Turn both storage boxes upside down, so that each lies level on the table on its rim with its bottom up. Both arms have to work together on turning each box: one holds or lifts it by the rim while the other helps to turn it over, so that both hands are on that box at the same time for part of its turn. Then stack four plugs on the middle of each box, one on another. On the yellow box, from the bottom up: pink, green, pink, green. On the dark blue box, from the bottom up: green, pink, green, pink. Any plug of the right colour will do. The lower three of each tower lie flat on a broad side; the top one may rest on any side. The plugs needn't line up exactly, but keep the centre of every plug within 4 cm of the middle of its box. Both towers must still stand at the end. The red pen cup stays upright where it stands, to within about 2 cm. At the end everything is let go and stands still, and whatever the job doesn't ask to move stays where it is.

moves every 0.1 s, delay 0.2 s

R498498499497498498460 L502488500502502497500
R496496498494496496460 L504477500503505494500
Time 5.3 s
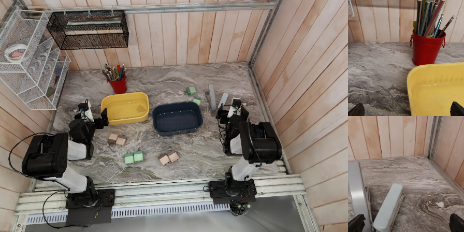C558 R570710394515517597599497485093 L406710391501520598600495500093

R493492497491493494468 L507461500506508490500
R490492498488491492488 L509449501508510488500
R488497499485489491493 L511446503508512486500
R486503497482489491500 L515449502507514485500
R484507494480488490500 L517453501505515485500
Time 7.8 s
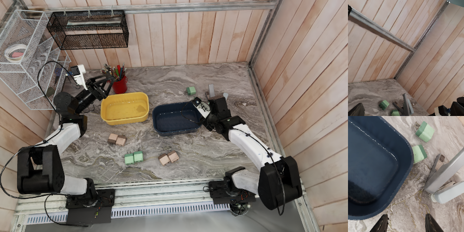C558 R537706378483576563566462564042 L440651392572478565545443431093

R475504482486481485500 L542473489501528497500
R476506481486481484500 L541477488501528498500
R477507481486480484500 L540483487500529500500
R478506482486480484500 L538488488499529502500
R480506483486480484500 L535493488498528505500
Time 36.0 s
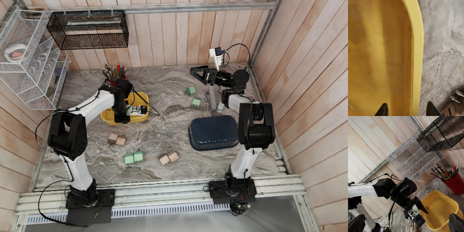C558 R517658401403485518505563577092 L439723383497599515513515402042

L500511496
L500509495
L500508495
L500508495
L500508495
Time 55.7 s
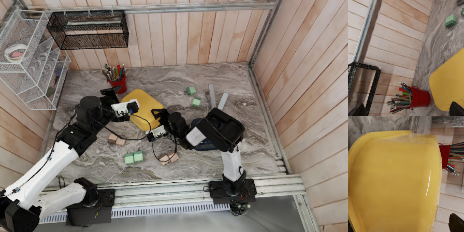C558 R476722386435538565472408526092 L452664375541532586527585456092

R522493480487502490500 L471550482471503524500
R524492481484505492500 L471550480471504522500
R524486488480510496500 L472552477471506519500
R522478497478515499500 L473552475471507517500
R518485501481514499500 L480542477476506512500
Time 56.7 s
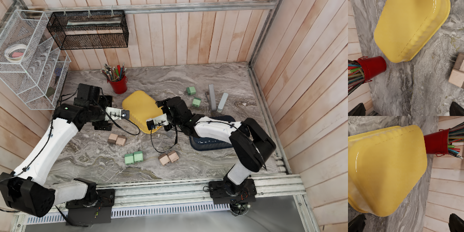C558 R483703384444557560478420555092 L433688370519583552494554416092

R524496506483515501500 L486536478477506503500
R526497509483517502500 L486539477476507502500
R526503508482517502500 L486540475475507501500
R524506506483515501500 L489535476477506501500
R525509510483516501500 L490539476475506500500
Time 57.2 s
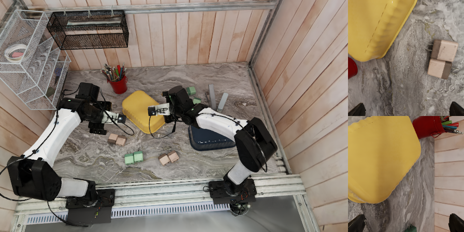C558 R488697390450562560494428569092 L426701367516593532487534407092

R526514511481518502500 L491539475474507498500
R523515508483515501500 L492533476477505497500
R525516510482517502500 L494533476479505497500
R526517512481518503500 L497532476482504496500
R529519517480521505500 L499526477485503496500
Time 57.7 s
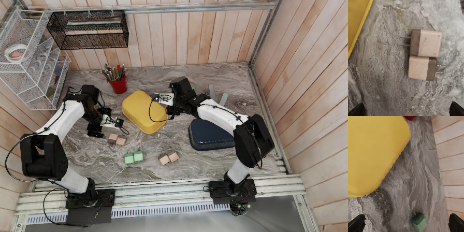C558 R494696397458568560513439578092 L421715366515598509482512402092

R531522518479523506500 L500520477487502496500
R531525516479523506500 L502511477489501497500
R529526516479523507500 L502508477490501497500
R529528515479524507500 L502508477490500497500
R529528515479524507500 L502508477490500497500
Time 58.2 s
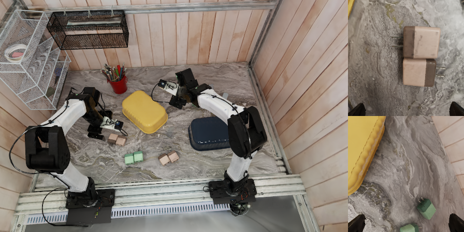C558 R503700408467575558539455580092 L420720365517599503479507402092

R528529514480524507500 L501506479490500498500
R527529513480524507500 L501503484492500499500
R527530511481525507500 L500502489495500499500
R526530510481525507500 L500501494
R525530508481526507500 L500500497
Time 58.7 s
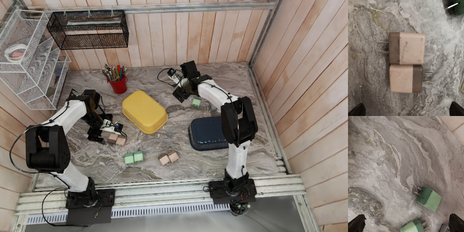C558 R510707418474580554563472572092 L421722361519598497479501402092

R524528507482525507500
R519522499485519504500
R518521497485518503500
R517519496485518503500
R517518498486517502500
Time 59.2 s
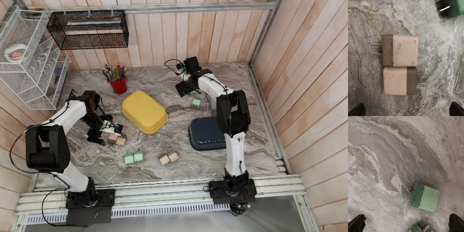C558 R516715427481586548585490552092 L421722359520598494479498402092

R519520496486516501500
R518519493486514500500
R516517493487513500500
R515516492488512500500
R515515491489510499500
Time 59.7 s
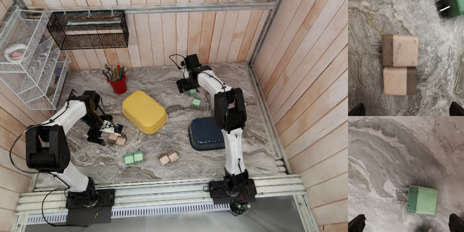C558 R518718431483588544593499537092 L421722359520598494479498402092

R515515491490508498500
R515515492490507498500
R514514491491505497500
R512512490491504497500
R511511488492503496500
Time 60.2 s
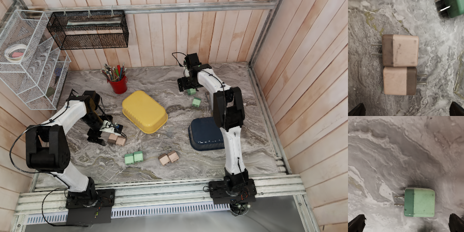C558 R519720433484589542596503529092 L421722359520598494479498402092

R511510488492502496500
R511510488493502496500
R511510488493501496500
R510509490493501496500
R508508491494501497500
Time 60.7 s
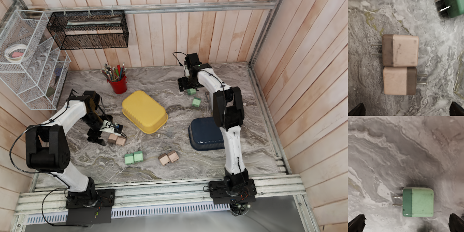C558 R520721432485590541596504527092 L421722359520598494479498402092

R505506494496500498500
R502503496
hold
hold
hold
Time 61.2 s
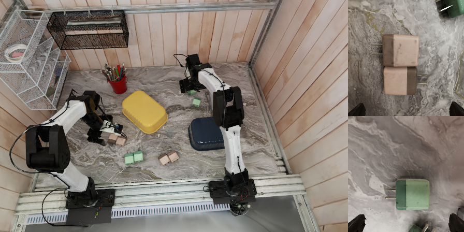C558 R523723430489593536597502526092 L421722359520598494479498402092

hold
R499504502 L501505500
R499509505 L502510500
R498517508 L504518498
R497521510 L504523495499501500500
R497520511 L504524495
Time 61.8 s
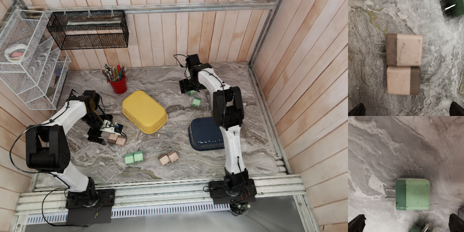C558 R523724430489593535597502526092 L421723360520598496479500402092

R497511511 L505520497
R497505511503499501500 L504519498
R497502511504499501500 L504518496
R497502511504499501500 L504518495497500501500
R497503510503499501500 L504518494496500501500
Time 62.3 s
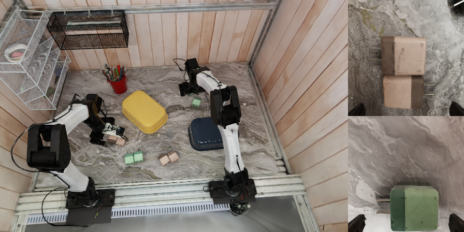C558 R522732431489594533597502525092 L422728360520598497477502403092

R497505509 L504518494496500501500
R497504509 L502517494496500501500
R497502508 L501515493496500501500
R498499507503498501500 L501513493496499501500
R498497506503498501500 L501511493496499501500
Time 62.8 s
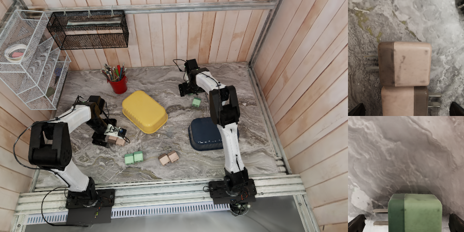C558 R522734433489594534597502525092 L423731361520598497477502403092

R498497506503499501500 L501510492496499500500
R498497504 L500510492496500501500
R497498504 L500510492496500501500
R498498503 L500508493496500500500
R498499502 L500505496
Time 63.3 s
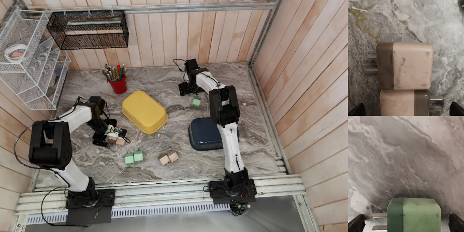C558 R522734434489593535597502526092 L423733360520598496477501403092

L500502498
hold
hold
hold
R500500499499500500460 L500500500500500500460
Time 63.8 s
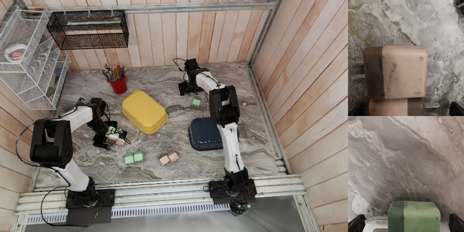C558 R522734435489592537597502526092 L423734359519598494477498403092

R500500499499500500460 L500500500500500500460
R500500499499500500460 L500500500500500500460
R500500499499500500460 L500500500500500500460
R500500499499500500460 L500499500500500500460
R500500500500500500460 L500499500500500500460
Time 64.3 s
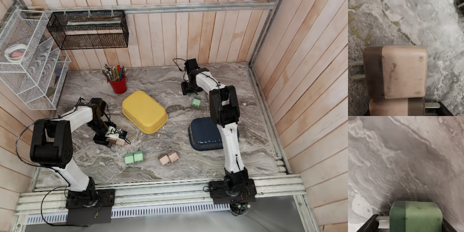C558 R522734435489592536597502526062 L423734359519598494477498403062

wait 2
R499493500 L499492500
R499485500 L497485500
R501469497 L496472502500497501490
R502456492 L497459505501495501490
R506452481500501500490 L502457510502490502490
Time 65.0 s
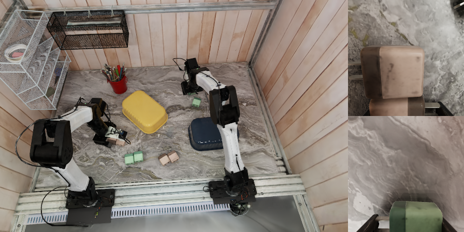C558 R522732435489593536597502526062 L423734358519598492477497403062

R509448471501502500490 L507461511502486503490
R511444466503503501490 L510468509500483503490
R509456472503503501490 L508477505499487503490
R510467469502504501490 L510478510500486503490
R512477465501504500490 L513479514501484503490
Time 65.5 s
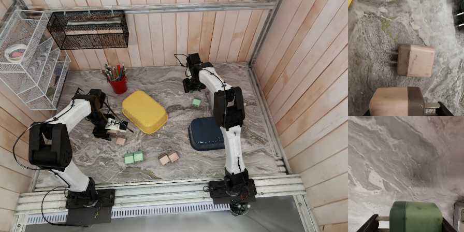C558 R524719428489593535597502526062 L425722363519598496489498401062

R515480456500505500490 L517477520501482503490
R512476468503504500490 L514483516500485503490
R513473470505505501490 L514486518500484503490
R514476467505505501490 L517486518500483503490
R517481459503505500490 L521483524501482502490
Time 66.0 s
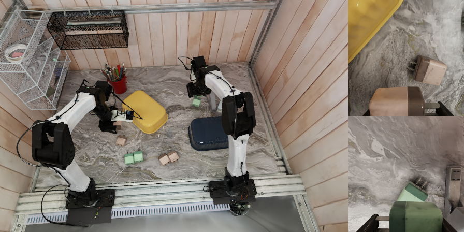C558 R528713414489594533597502525062 L432715368517599499506498400062

R514483469504505500490 L517485521501485502490
R515483470504505500490 L517487521501484501490
R516487466504505500490 L518488521500483502490
R518490458503505500490 L523487525501482502490
R515489467504505500490 L519488522502485501490
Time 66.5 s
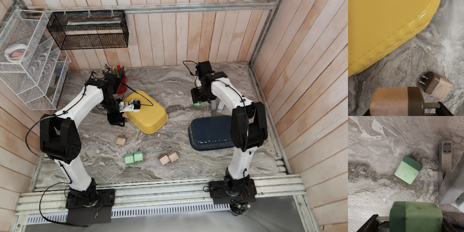C558 R533709401490594534597502523062 L439711376515599502524498403062

R515489468504505500490 L518489521502484501490
R516492465503505500490 L517490521502483501490
R518496457502506500490 L522490526502482501490
R516495466502505500490 L518492521502485501490
R515498465502506499490 L517493520502484500490
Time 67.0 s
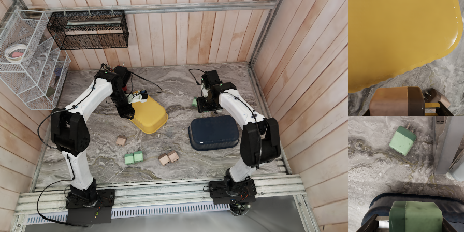C558 R538707387490593535598503520062 L448708384514599504541498409062

R516503463502506499490 L516493520502482500490
R518508455501506499490 L519492524503481500490
R514503468501505500490 L515493520503485500490
R511510479502505500490 L515497519503483499490
R508519486501504499490 L514500519503481499490
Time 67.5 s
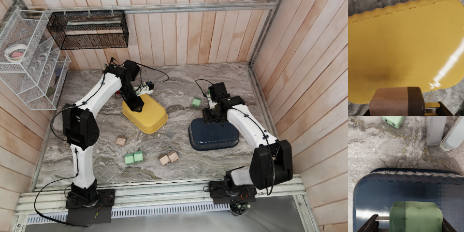C558 R544707373491593536598503517062 L456707392514599508558498419062

R507521488500504499490 L512499518503484499490
R505514494502503499490 L510505515504489500490
R504507501505503500490 L506508512504493500490
R503508502505503500490 L504510512504495500490
R504506500504503500490 L503510511504496500490
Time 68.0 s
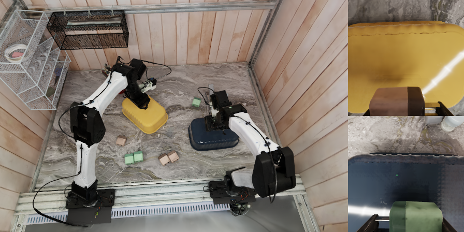C558 R545713367493594534599502516062 L461709396513599509571497430062

R504503501504503500490 L503510511504498500490
R504502501504503500490 L502510510504499500490
R503503500503503500490 L502510510504499500490
R503504498503503500490 L502510509504499501490
R504503498503503500490 L502506509504500500490
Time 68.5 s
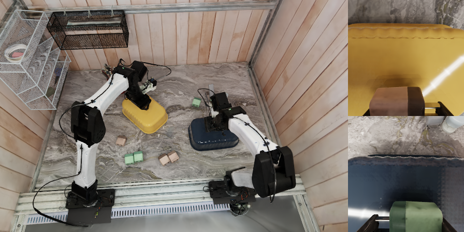C558 R545715368492593535599502516062 L461713396513599510573497432062

R504503498502503500490 L502505509505500500490
R504501499502503500490 L502505509504500500490
R503500499503503500490 L502503508504500500490
R503500499503503500490 L502499509505500500490
R503500499503503500490 L502499509504500500490
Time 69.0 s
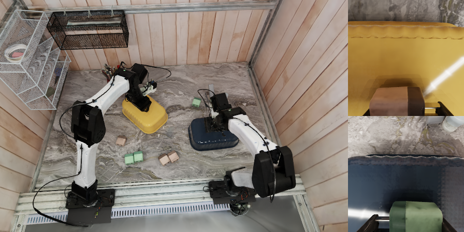C558 R546716368492593535599502515062 L461716396513599509574497432062

R503500499 L502499508504500501490
R502499499 L502499508504500501490
L501499508504500500490
L502498507504500500490
L501499506
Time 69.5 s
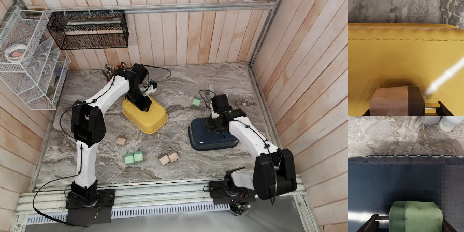C558 R546716368493592538599502513062 L461716397513599511574498432062

L500499503
hold
hold
hold
hold
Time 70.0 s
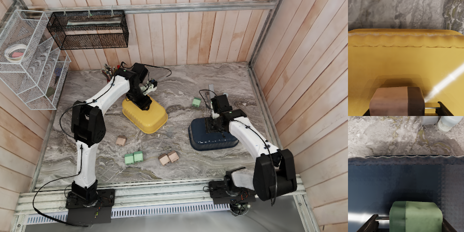C558 R546716368493592538599502513062 L462716399513598514574500432062

R500500500499499500531 L500500499499500500532
R500500500499499500531 L500500499499500500532
R500500500499499500527 L500500499499500500527
hold
hold
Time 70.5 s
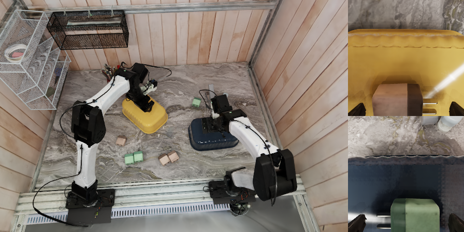C558 R546716368493592538599502513092 L462716399513598514574500432092

hold
R500498500 L500498499
R499496499 L500496500
R499483498 L500483500
R499470497 L499471499
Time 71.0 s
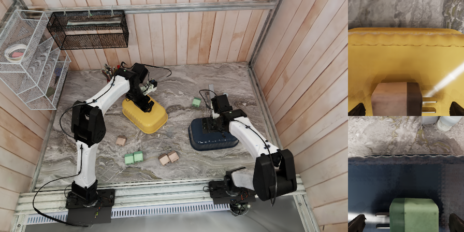C558 R547716367494592538599502512092 L462716398512598513574500432092

R497463497501495499500 L498466492500504500500
R496465494500491499500 L495469482499508501500
R494479491497486497500 L492483465498513501500
R493490489495483496500 L491486455499517500500
R491496490495481496500 L492485451501519499500
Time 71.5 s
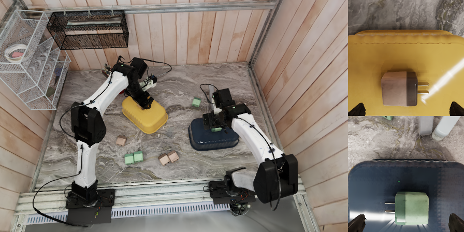C558 R547705368493592539599501516092 L461708398512598513572500430092

R488498491495480497500 L497485457504519496500
R485498493496480497500 L499492461505517496500
R484498493497480498500 L498498461504516496500
R487498494497484499500 L500498472505513496500
R487498495498484499500 L500499473505512496500
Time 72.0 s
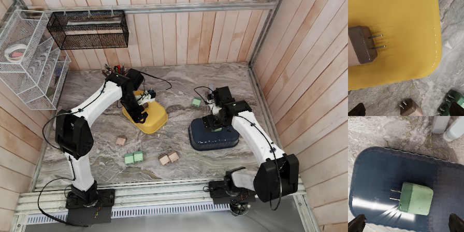C558 R545704365491594533594497535092 L458708377512599505557498418092

R485498495498483498500 L500501471505512495500
R482498494497481498500 L498504463504513496500
R484498495498484499500 L500500471504511496500
R485498494498484499500 L501502473504512495500
R484499492498483499500 L501506471504513495500
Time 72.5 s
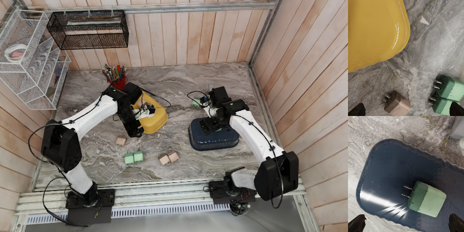C558 R541704363488595528585495552092 L456711362513599503545497411092

R481500491497482499500 L498512463503514496500
R484500493497485499500 L500507471503512496500
R483500493497484499500 L501509474504512495500
R482500492498483499500 L502512476504513495500
R480500491498482499500 L500516473503513496500
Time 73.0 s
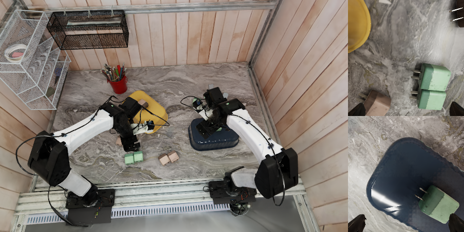C558 R537705361486596523575494566092 L454716349514599502532497405092

R483500493498485500500 L502510480502511496500
R482501492497484500500 L504505490503508495500
R481502491497483500500 L505503495503505495500
R479502490497482500500 L504502495503504495500
R483501492498486500500 L503501495502504496500
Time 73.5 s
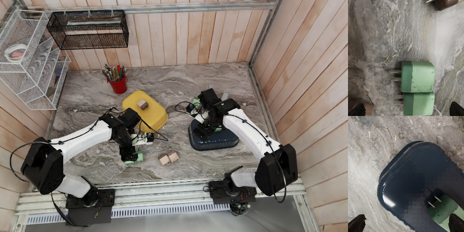C558 R532706358485597519561494579092 L454722341515599501521498402092

R485500493498488500500 L503498497502503496500
R487500494498489500500 L503497498502502496500
R486500494498489501500 L503497498501502496500
R487501493498489501500 L502497497501502497500
R486500493498489501500 L502497497501502497500
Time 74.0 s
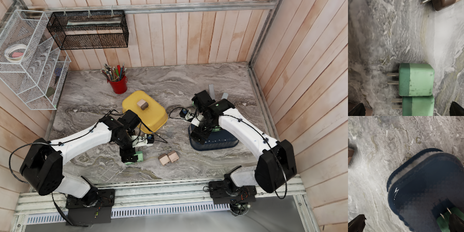C558 R528707356484598515548494587092 L454723340516599502519499402092

R488500494498491501500 L501498498501502497500
R490500495498493501500 L501499499
R491499496498494501500
R492498496499496501500
R492498496499496501500
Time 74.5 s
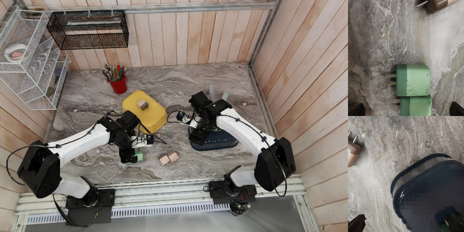C558 R526708355483598513540495591092 L455722339519598502517499401092

R494498497499497501500
R495498497
R495498498
R495498498
R495499498
R497500497
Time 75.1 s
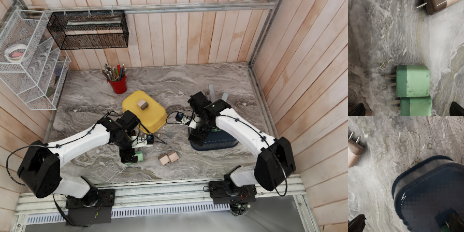C558 R525707354483598513538495592092 L455722339519598502516499401092

R498500498
R499500498
hold
hold
hold
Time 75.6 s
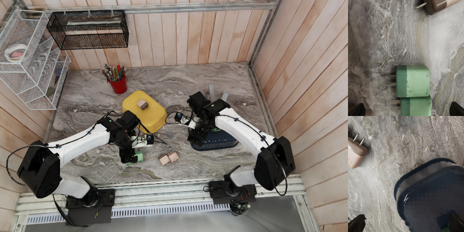C558 R524707354482598511537496593092 L455722339519598502516499401092

hold
L501505500
L502510500
L503517501
L505520502
L506521502
L506516503
L506512504
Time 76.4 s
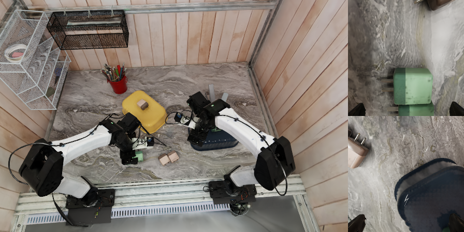C558 R524707354482598511537496593092 L455727339519598502516499401092

L506510504
L505511503501500500500
L504512501
L504512501
L504509501
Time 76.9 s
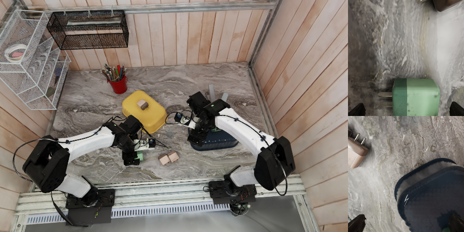C558 R524707354482598511537496593092 L456732339519598502515499401092

L503506502
L502505501
L501504501
L500504500
L500504500
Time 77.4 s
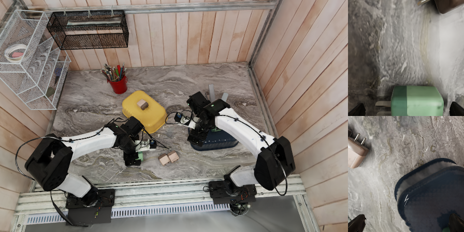C558 R524707354482598511537496593092 L457733340520598503515500401092

L500504500
L500503500
hold
hold
hold
